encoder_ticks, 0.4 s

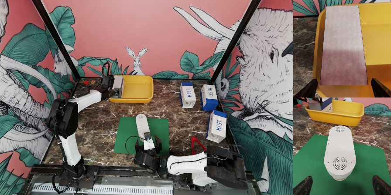R joints 81 78 25 8 55 39, 180 -49 107, 87 26 -41, 29 -96 1, 95. L joints -13 111 79 -16 -12 -11, 503 211 111, 67 3 -75, 3 -100 -1, 91. Camera -106 -73 878, 60 5 -80, 8 -100 0
2966,2939,2333,2135,2678,2492,95,1895,3312,2942,1864,1914,1923,91

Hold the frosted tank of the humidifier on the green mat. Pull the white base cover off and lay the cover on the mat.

2966,2939,2333,2135,2678,2492,95,1840,3179,2878,1731,1876,1824,90
